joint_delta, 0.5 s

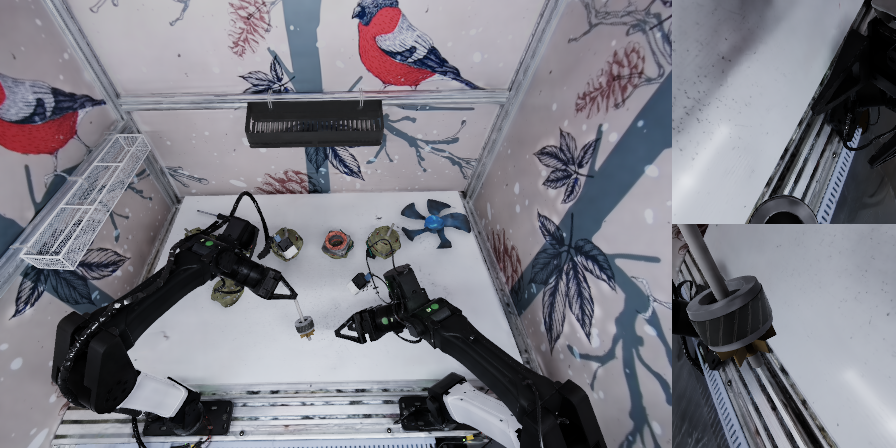R joints 28 59 34 -28 -48 16, 155 -77 155, -1 85 -53, 50 -46 -74, 64. L joints -24 86 69 -55 52 4, 223 53 206, -16 -78 -61, -55 -44 71, 7. Camera -121 -56 880, 64 0 -77, -2 -100 -1

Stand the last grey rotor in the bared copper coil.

R500498503496498495501 L462480534612285442493
